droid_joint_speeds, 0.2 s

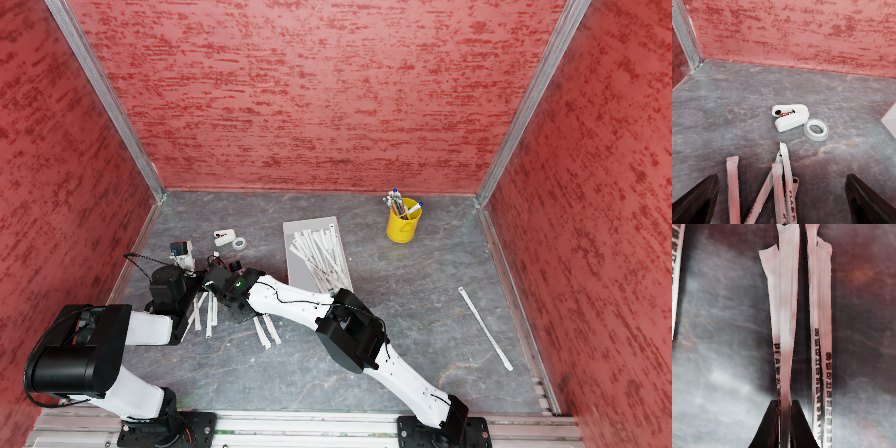R joints 62 143 123 -53 12 34, 286 169 30, 33 15 -93, 45 -89 1, 7. L joints 2 90 20 51 0 -5, 386 311 96, 94 2 -34, 4 -100 8, 89. Camera -121 -55 894, 63 0 -78, 1 -100 1

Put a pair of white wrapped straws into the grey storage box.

[-0.01, -0.02, -0.01, 0.02, -0.02, 0.00, 0.95, 0.00, 0.00, 0.00, 0.00, 0.00, 0.00, 0.00]
